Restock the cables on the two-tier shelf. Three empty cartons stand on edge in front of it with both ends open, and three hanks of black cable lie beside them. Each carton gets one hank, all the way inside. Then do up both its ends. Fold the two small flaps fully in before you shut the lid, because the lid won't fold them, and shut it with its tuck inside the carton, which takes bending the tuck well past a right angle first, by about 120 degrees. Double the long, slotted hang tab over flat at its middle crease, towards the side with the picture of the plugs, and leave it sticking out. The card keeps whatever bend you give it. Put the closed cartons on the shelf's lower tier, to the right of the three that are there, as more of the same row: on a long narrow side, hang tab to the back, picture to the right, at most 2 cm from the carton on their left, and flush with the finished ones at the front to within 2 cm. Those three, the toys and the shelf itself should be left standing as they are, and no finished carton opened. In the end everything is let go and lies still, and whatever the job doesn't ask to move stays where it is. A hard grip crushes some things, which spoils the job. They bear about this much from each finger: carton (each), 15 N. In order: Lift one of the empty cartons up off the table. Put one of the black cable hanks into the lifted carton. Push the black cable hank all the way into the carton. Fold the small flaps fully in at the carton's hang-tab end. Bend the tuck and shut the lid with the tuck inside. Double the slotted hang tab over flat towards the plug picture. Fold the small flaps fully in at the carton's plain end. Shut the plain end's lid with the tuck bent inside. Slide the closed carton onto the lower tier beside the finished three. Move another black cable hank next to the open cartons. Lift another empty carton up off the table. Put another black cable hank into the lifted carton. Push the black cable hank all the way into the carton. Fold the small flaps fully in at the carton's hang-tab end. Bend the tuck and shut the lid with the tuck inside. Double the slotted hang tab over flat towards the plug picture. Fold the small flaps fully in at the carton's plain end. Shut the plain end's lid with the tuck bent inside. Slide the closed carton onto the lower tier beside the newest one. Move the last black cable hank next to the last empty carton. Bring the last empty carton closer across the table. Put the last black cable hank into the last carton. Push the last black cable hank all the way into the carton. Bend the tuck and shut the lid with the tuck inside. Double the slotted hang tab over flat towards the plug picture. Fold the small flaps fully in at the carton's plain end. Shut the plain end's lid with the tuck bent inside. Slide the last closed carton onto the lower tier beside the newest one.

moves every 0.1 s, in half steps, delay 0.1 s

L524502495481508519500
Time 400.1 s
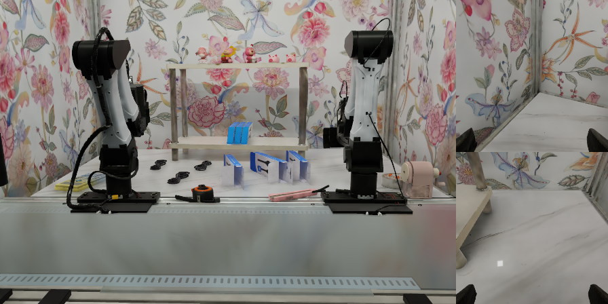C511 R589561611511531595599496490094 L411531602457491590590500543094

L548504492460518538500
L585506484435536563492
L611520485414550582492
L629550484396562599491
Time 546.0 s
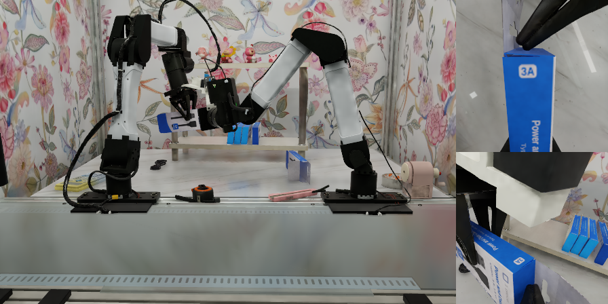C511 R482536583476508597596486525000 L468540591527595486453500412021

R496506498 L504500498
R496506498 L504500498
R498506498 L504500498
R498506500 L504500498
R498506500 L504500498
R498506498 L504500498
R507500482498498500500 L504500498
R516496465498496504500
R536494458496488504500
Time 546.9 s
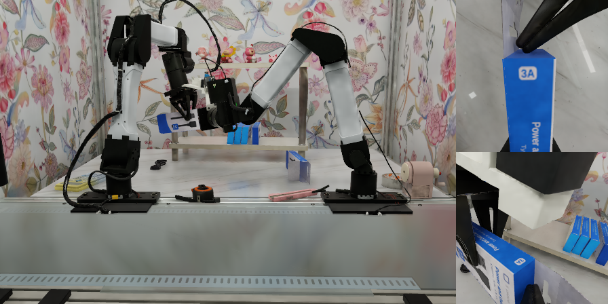C511 R482536582474509596595486527000 L469541590527595485452499412021

R548488452496480506500
R558484463496486506500 L491500512
R565480477500500506500 L483502515506498506500
R562482497500506506500 L483504515506498508500
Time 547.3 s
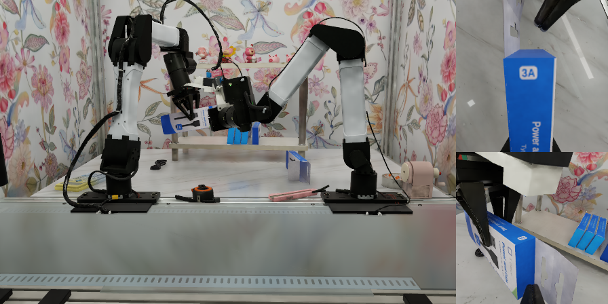C511 R488535575462510592591488539000 L471540588531593482452499412021

R565492513500508504500 L485504513506500508500
R556494531500510502500 L485504513506500506500
R548492546502514504500 L489502513506500506500
R532492543502516502500 L492502510504500504500
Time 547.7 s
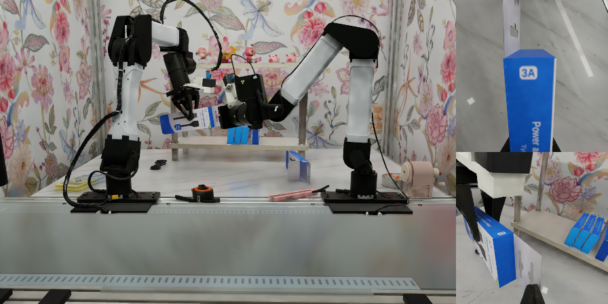C511 R493535577460511591590489541000 L470540589529594483452499412021

R522496533502516502500 L496500506
R507498520502516500500
R497498516502516500500
R492494502504518500500 L502498502
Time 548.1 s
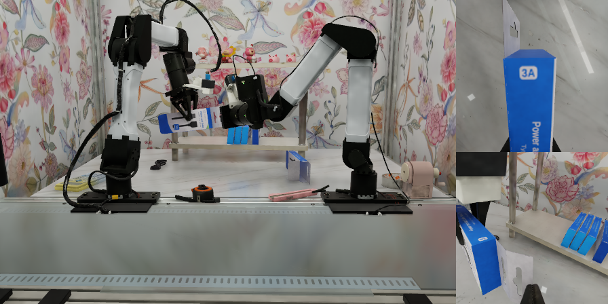C511 R493535580461511591591489541000 L469541589527595484452499412021

R491492488504518502500 L504498502
R491492482504518502500 L504498500
R491490482502516502500 L504498500
R494490496502518504500 L504498500
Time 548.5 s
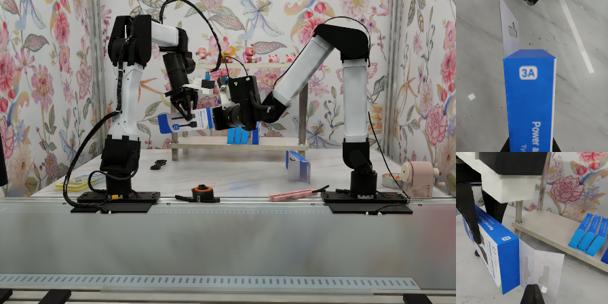C511 R487536578460511591590488541000 L469541590527595484452499412021

R494494506502518504500
R497500516502518502500
R499502520500516502500
R505494522502516504500
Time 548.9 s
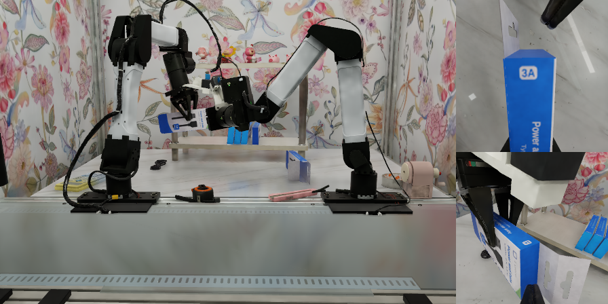C511 R483536577460511591590487542000 L469540590527595485452499412021

R509492524502516504500
R511494522502516504500
R515494523502516502500
R517492521502516504500
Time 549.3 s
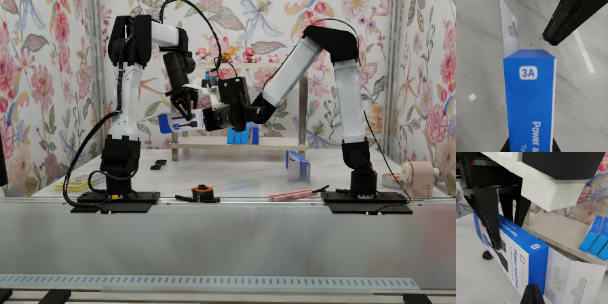C511 R481537578460511591590488542000 L469540590527595484452500412021

R519490517502516504500
R519492515502516504500
R519492515502516504500
R519492515502516502500
R519492513502516502500
R519492513502516502500
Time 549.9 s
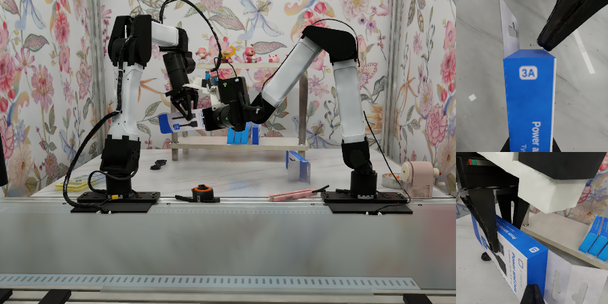C511 R481536579461511591591488541000 L469540590528595484452500412021

R516496509502514502500
R512500507500510500500
R508500504500506500500
R504498502
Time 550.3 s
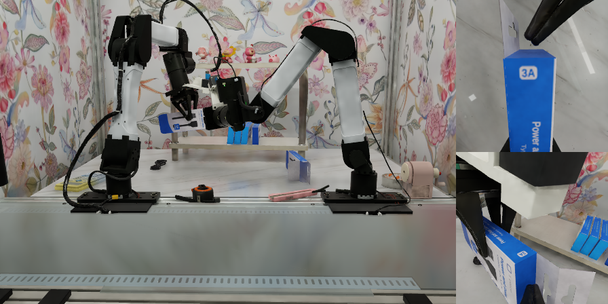C511 R483536581466510593593488535000 L469540590528595484452500412021

hold
hold
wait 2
R503502484496490498500
R507504470492482498500
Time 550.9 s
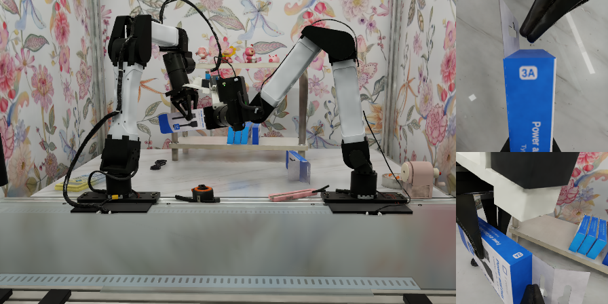C511 R483536581466510594593488535000 L469540590528595484452500412021

R518500455490460500500
R530494449490440502500
R540494462490426504500
R541494478490420506500
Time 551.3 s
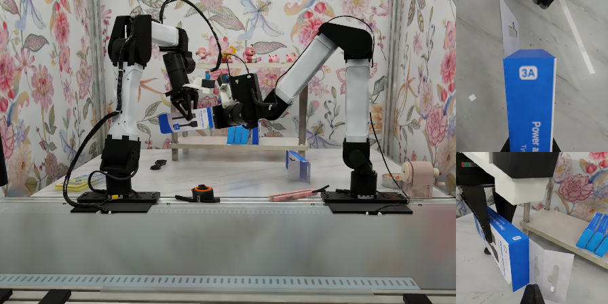C511 R490534576448513585585493553000 L469540590528595484452500412021

R532500501494428502500
R520504507498434500500
R501512512500450496500
R493516514500462496500
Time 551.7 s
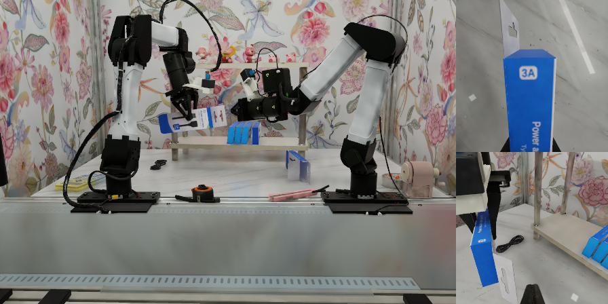C511 R499532584433513573573499568000 L469540590528595484452500412021

R476514505502476496500
R464510504504484496500
R464494498506490500500
R470486495508492502500
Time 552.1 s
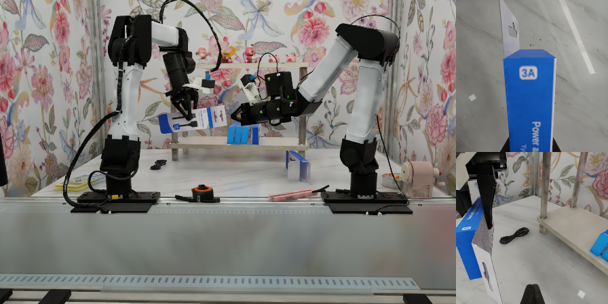C511 R498537587427518566567499574000 L469540590528595484452500412021

R480484491508492504500
R483484489508492504500
R486484491508494502500
R487484489508494502500
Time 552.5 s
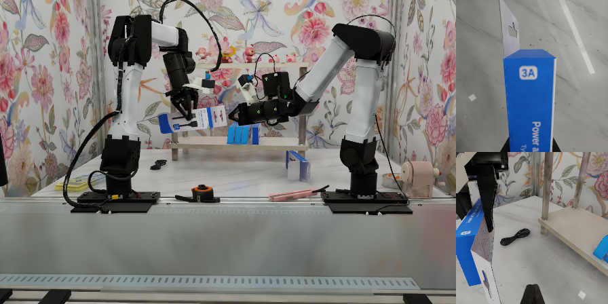C511 R496537587427518566567499574000 L469540590528595484452500412021

R487486489508494502500
R488488491508494502500
R492488492506494502500
R494492494504496502500
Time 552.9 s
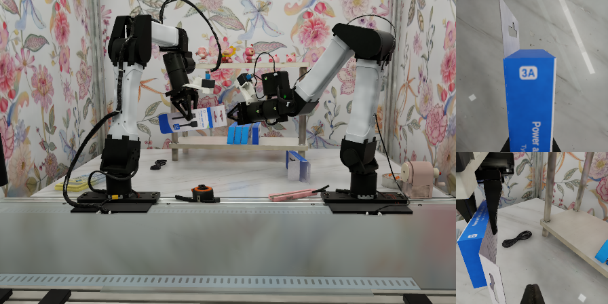C511 R495536587426516565566498575000 L469540590528595484452500412021

R496496496
R498498498
hold
hold
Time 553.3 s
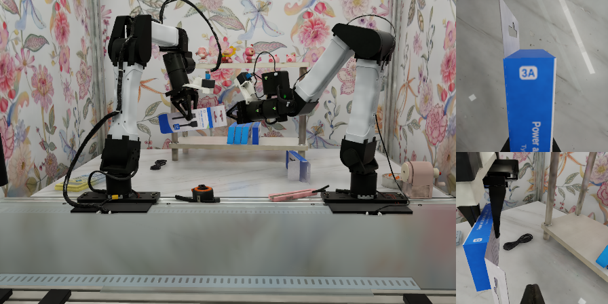C511 R495535586425515565565497576000 L469540590528595484452500412021

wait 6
R500504494500504496500
R497504488500506494500
R497502482502512494500
R501500482502520496500
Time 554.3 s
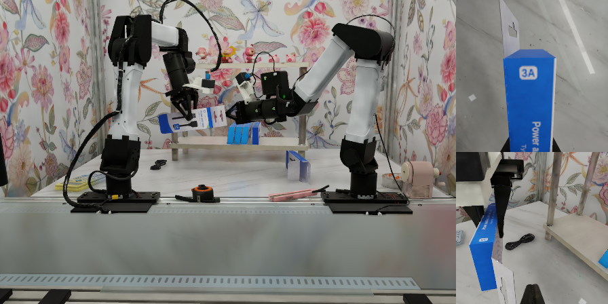C511 R493535585425515564565497576000 L469540590528595484452499412021

R507496482504532496500
R513496479504540496500
R511496479504546496500
R511496485504550498500
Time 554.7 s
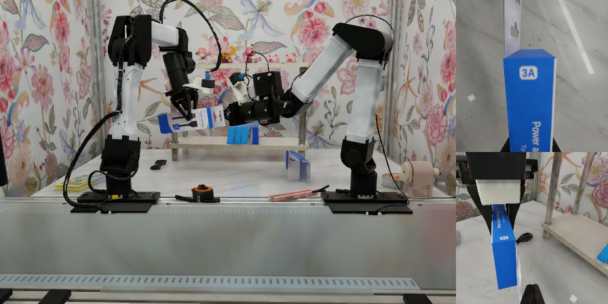C511 R490535579432515572572493569000 L469540589528595484452499412021

R506498494504552498500
R500502500504550498500
R496504506502546498500
R494504510502542498500
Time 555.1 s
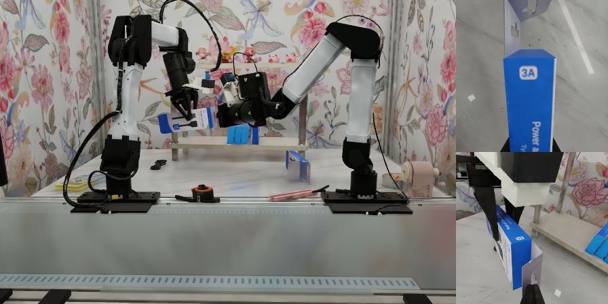C511 R486535576448513585584489553000 L469540589528595484452499412021

R497502516502536500500
R497504518502530498500
R503506518500526498500
R503504516500520498500
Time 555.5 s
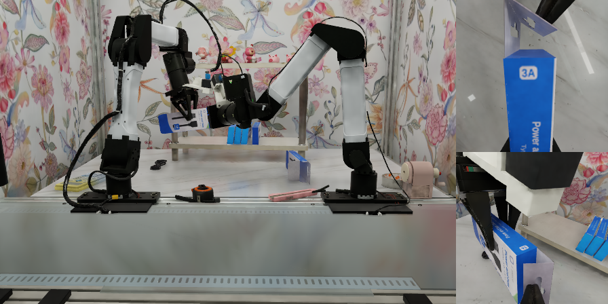C511 R484535578459511590590488542000 L469540589528595484452499412021

R505506514498516498500
R503508512498512498500
R504508508498510498500
R506508506498508498500
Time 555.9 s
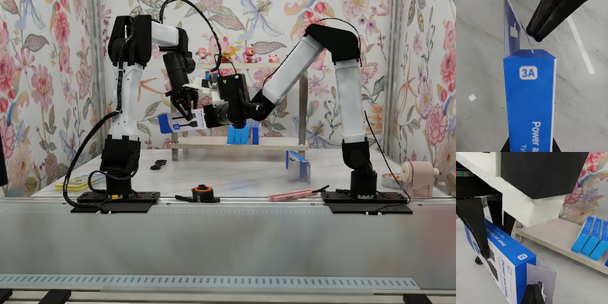C511 R483534580464511593592488537000 L469540590528595484452499412021

R508508504498506498500
R508508504498506498500
R508508504498506498500
R508508504498506498500
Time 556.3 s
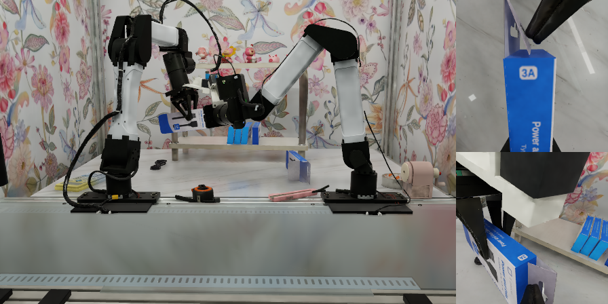C511 R483535580465511593592488536000 L469540590528595484452499412021

R506508504
R504506502
R502504502
hold
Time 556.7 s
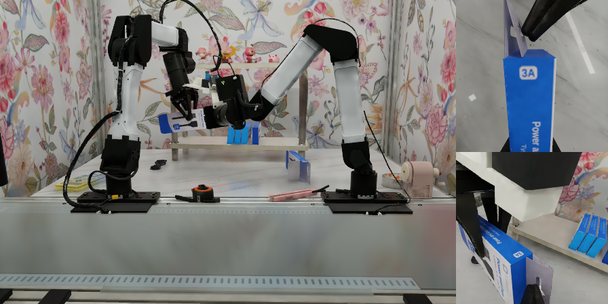C511 R483536581467512594593488535000 L469540590528595484452500412021

hold
hold
hold
R492502508
R487504517500500502500
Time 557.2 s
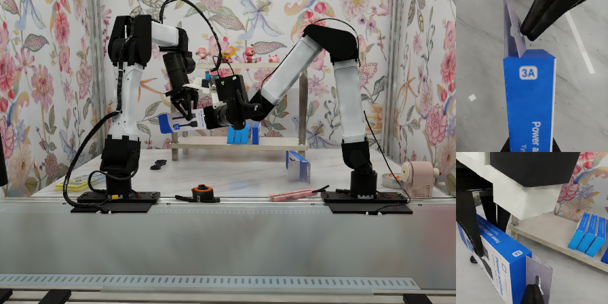C511 R483536581467512594593488534000 L469540590528595484452500412021

R489504515
R492500508
R496496504
R496496502
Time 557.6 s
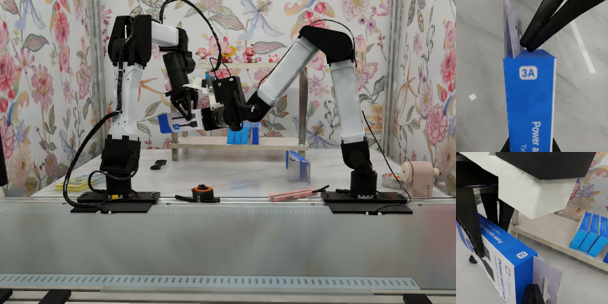C511 R482537582468512594593487534000 L469540590527595485452500412021

R496494502
R496494502
R496494502
R496496502
R496496502
R496496500
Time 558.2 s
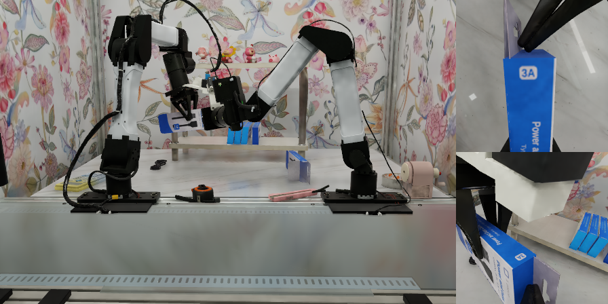C511 R482537582468512594593488534000 L469540590527595485452500412021

hold
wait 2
R509496482
R520494465
R535496472507498484500 L500500502496472502500
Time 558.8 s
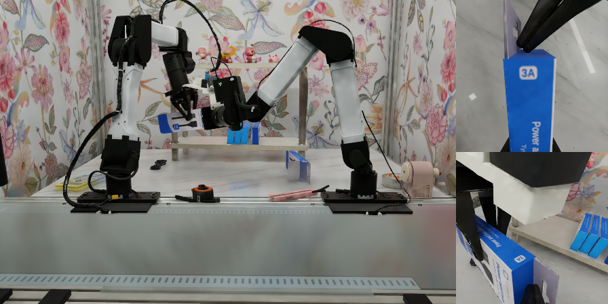C511 R482537582467512594593488534000 L469540590528595485452500412021

R545498484513498469500 L498500508492446504500
R554496500518500455500 L497500516490410508500
R558498505521502445500 L495500520490386510500
R564500505521504439514 L495496526493370512500
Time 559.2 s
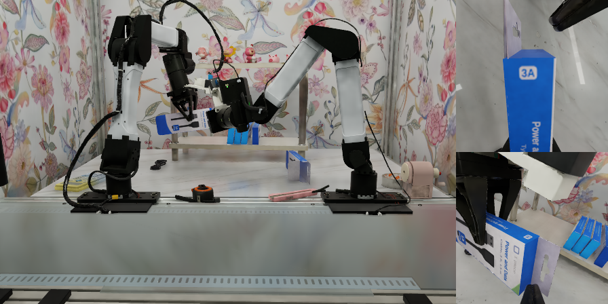C511 R487538580466512593589471536000 L469542590529595486483491402021

R568502503523504437506 L491492532495360514500
R562504489523506435514 L490494539497356516500
R557508479523508433508 L488498539495354518500
R535504470523508431522 L488498539495352518500
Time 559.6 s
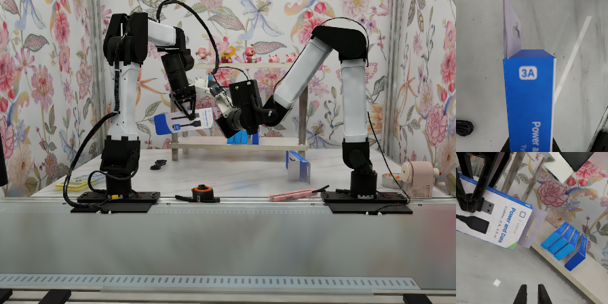C511 R494540580470512595576443531016 L468541592527596496547483413021

R516502461523508431515 L486496543497350518500
R494498460523506433523 L484494541497350520500
R483498469523506431516 L482492543499350520500
R471498483523506431523 L482492547499350520500
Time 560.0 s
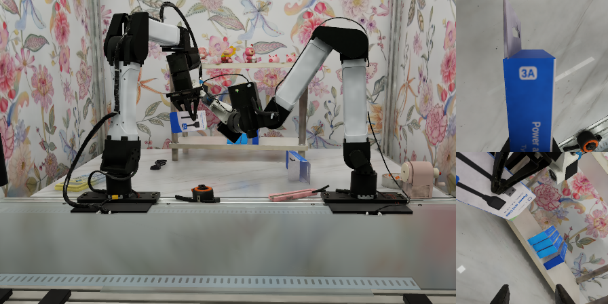C511 R492541574472510595554420525046 L468541595517598504592485464021

R467494489523504433515 L480498545497350522500
R468490501525504433522 L478502541493350522500
R468488509525502435515 L476502535493350524500
R473488521525504433521 L475500527497380522500
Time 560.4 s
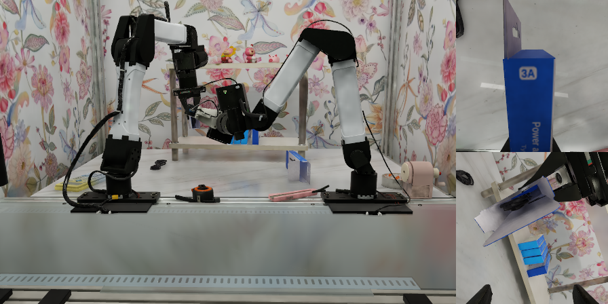C511 R485541574473508596527405515074 L468541600507600504594492532021

R479490531523504433514 L475500517499412522500
R491492528519504441507 L474500509501448518500
R501498526514506451500 L478498509505470516500
R505500514509504468500 L480498511507484514500
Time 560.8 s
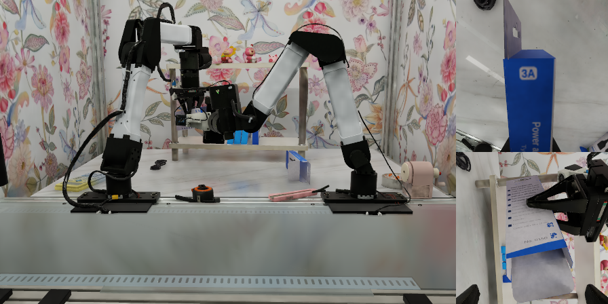C511 R482540578475506597500400506088 L467541600502600501578498562021

R502502504505502480500 L481500513509490514500
R504502502503502488500 L483500515509494514500
R506502502502504492500 L483500515509496514500
R506504502502504492500 L487500513507498512500
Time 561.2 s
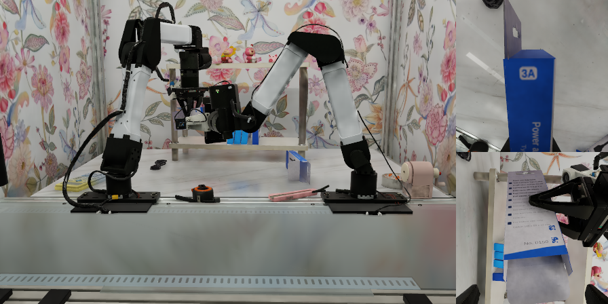C511 R482539579475505597494400504088 L466541601500600502576499565021

R506504502500504494500 L490500510506500508500
R506504502500504496500 L494500508504500506500
R506504502 L496500504
R506504502
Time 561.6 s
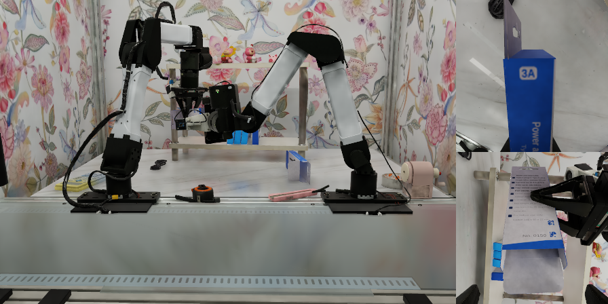C511 R482539579475505597493400503088 L464541602496600504576501565021

R504504500
R502504500
hold
hold
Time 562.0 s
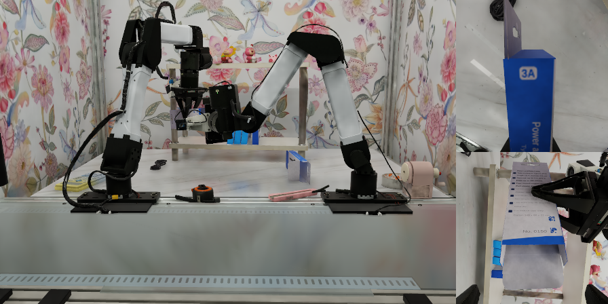C511 R482540579477505597492400504088 L464541602495600504576501565021

hold
hold
hold
hold
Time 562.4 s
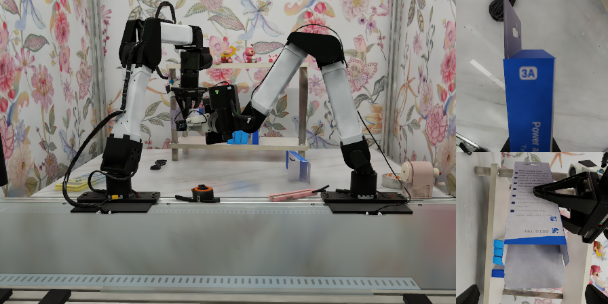C511 R482540579477506597491400504088 L464541602495600505576501565021

R506498502500504500500 L512500495500504498500
R512496501502508500500 L524500489500508498500
R516498503502508500500 L535502482500512498500
R514498503502508500500 L539500478498514498500
R512500501500506500500 L533500480498512500500
R508500502 L525500483498510500500
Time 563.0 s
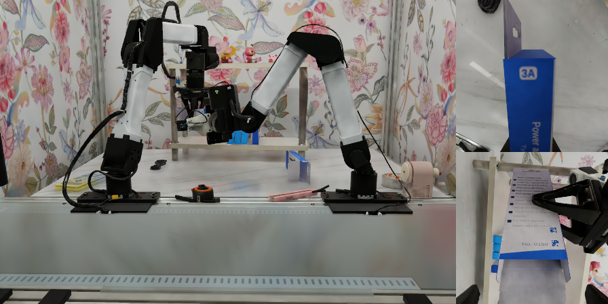C511 R484540579480505598491400504088 L470541600496600506580500560021

R506500500 L514500489
R504500500 L506500494
hold
hold
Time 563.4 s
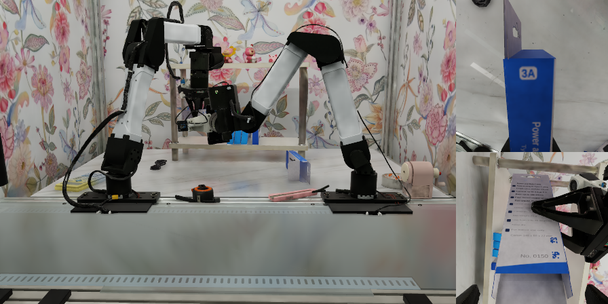C511 R485540580482505598490401504088 L472541598496600506582500558021

hold
hold
hold
hold
hold
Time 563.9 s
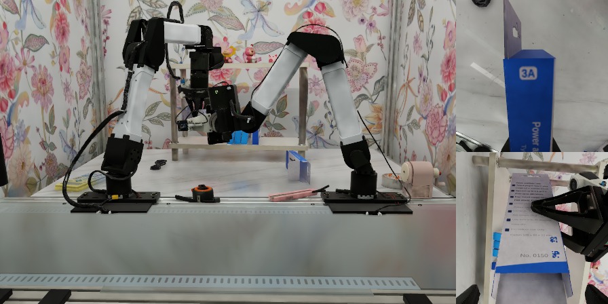C511 R485540580482505598491400504088 L472541598496600506582500558021

hold
R502498500500500500460
R502498500500500500460
R502498500500500500471
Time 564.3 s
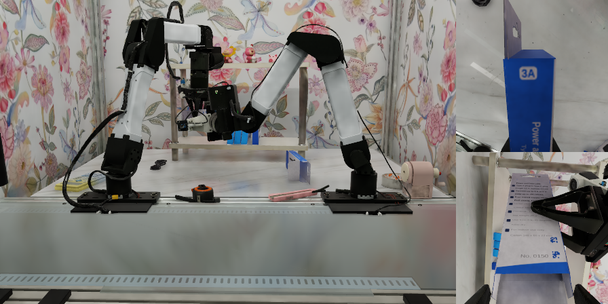C511 R485540580482505598491401504048 L472541598496600505582500558021

R502498500500500500491
R502498500502500494495 L508500494500510500500
R502498500503500486500 L519500487500518500500
R502498500503500486500 L523500485500520500500
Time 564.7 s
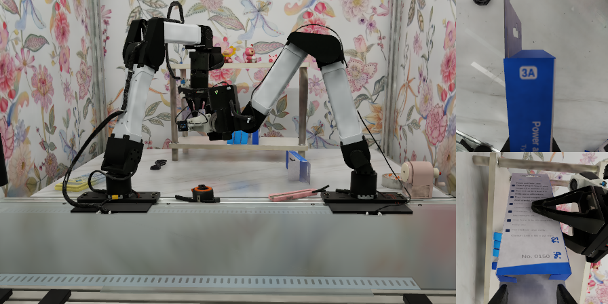C511 R485540580482506598490401504040 L473541598496600505582501557021

R502498500504500490500 L523500485500520500500
R500498500500500502500 L515500487498514500500
R500498500499500514500 L513500485498512500500
R498498500497500524500 L511500485496508500500
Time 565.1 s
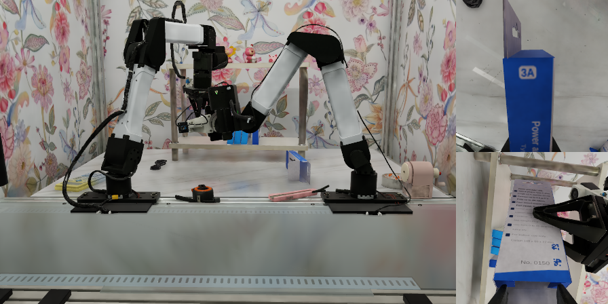C511 R485540580483505598488401503040 L475541598495600507586500551021

R498498500495500530500 L509500484496508498500
R498498498497498524500 L494500494496494498500
R496498498499498516500 L476502505496480498500
R503506484493506512488 L476502505496480498500
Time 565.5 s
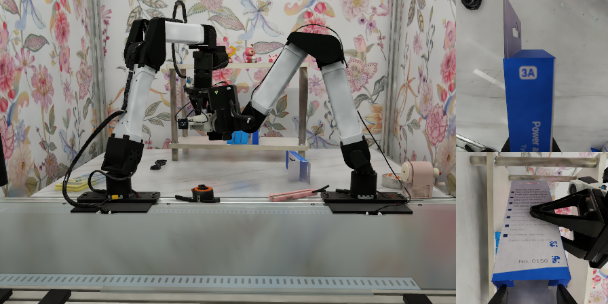C511 R485540580484505599497400505040 L475541598495600507586501551021

R509512470487512513488 L482502501496484498500
R510504461480510547476 L488500501498490498500
R506486456478502583482 L490500500498492500500
R508478464475502615480 L490500504500492500500
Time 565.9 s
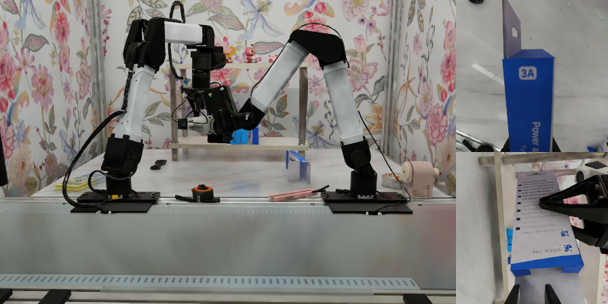C511 R486542575485511598514402513012 L474541597497600505584500554021

R513482473470502632489 L490500504502492500500
R515496481464504640500 L492500506
R515506487461504646500 L496500504
R510502494461510650500
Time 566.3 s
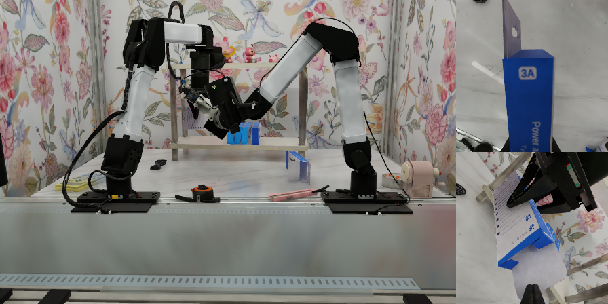C511 R488537573481513597571434523000 L473541597496600504582501557021

R508500498461514650500
R504500498471512607500
R502500498481506565500
R500500498489502533500
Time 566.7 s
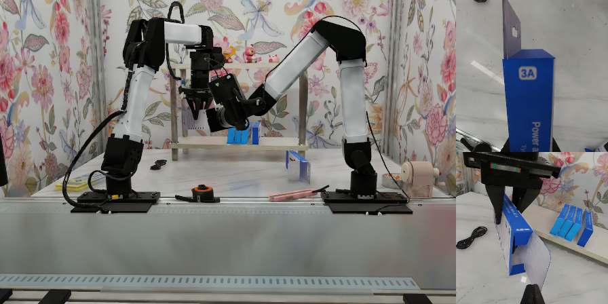C511 R489537572479515597596483523000 L473541597496600504582501557021

R498498498495500516500
R498494498496498508500 L498496502
R498494498 L498496500
R498494500 L498496500
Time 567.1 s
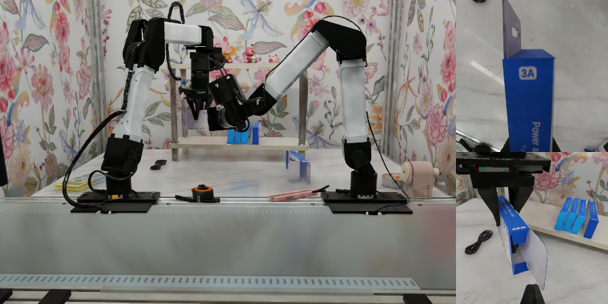C511 R489537572479516596597494523000 L473541598496600504582500557021

R498494500 L498496500
L498496500
hold
hold
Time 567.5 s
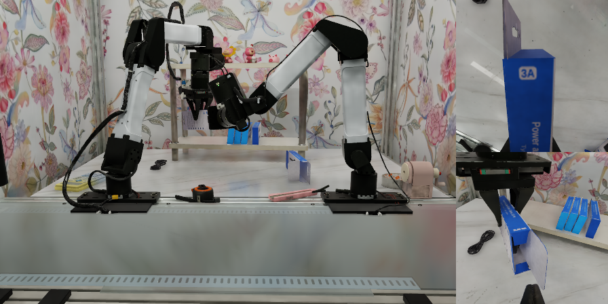C511 R489537572477517596597495524000 L473541598496600505582500557021

hold
hold
hold
hold
